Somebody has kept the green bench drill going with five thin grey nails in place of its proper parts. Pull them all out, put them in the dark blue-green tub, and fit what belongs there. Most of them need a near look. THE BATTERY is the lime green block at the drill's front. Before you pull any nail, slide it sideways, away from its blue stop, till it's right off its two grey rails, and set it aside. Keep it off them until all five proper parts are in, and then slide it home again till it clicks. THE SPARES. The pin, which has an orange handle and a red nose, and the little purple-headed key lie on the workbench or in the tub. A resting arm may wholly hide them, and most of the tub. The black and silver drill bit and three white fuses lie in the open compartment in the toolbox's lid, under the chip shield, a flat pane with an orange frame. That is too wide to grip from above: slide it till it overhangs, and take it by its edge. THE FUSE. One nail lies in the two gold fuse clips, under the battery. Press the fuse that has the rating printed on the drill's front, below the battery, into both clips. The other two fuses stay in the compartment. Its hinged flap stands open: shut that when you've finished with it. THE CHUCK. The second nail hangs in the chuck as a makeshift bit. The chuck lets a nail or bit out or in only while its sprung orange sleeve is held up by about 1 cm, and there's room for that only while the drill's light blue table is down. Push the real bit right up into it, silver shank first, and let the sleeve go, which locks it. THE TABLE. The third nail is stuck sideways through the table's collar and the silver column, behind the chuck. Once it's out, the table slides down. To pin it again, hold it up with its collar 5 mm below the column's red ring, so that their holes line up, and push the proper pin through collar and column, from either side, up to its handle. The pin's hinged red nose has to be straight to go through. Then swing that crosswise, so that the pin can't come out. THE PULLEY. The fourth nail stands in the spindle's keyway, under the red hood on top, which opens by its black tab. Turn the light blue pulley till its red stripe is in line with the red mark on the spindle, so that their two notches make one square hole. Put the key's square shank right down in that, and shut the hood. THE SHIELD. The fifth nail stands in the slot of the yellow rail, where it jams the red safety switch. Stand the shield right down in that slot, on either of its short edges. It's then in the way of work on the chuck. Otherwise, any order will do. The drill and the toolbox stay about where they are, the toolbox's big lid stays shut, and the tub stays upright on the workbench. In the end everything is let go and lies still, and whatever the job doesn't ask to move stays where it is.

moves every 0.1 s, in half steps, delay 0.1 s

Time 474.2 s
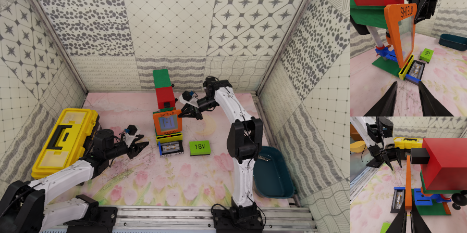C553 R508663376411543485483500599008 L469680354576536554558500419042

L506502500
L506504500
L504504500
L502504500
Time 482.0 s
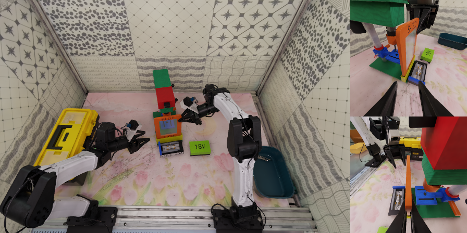C553 R508673376409538485484502599008 L470681363582536545549498413042

L520466529508560493500
L519474521506556496500
L519480513502550496500
L526492496500538496500
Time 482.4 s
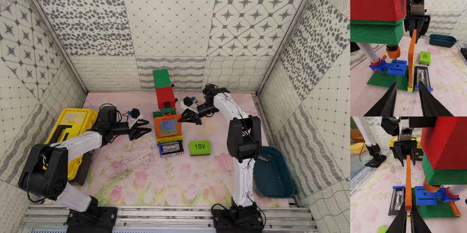C553 R508673376409538485484502599008 L474677371591533526527501404042

L531500488498526496500
L535508486498516496500
L539504491498512496500
L542502499500508494500
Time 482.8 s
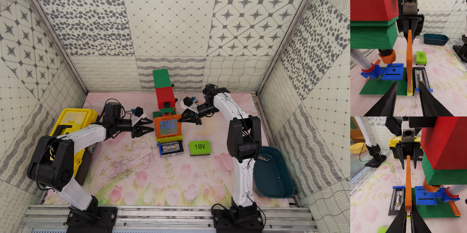C553 R508673376409538485484502599008 L478679370593533517518501402042

L538500505500504496500
L525494510
L513492511
L503490512502498498460
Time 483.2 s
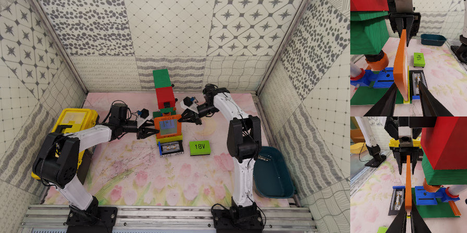C553 R508673376409538485484502599008 L483680370593532515516500401042

L503490510502500498460
L503490510502500498480
L504490500500504496493
L504490500502504498493
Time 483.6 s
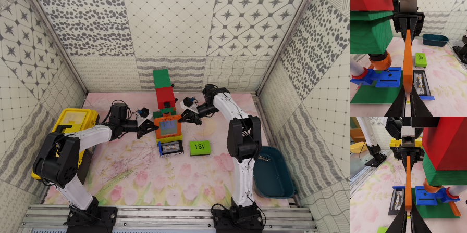C553 R508673376409538484484501599008 L482680371593533517518499402008

L504490500502504498493
R502522502498500494493 L500514498496502500493
R504544502497500488493 L498540494488498505493
R506564500495500482493 L493562492483496509493
